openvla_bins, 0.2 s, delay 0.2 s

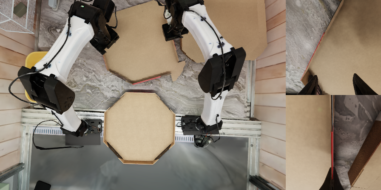R 141 -285 696, 1 1 100, 96 -27 -1, 1. L -157 -228 658, 1 1 100, 69 -73 0, 59. Camera 739, 0 -2 -100

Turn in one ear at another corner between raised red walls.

128 128 128 128 128 128 104 128 128 128 128 128 128 164
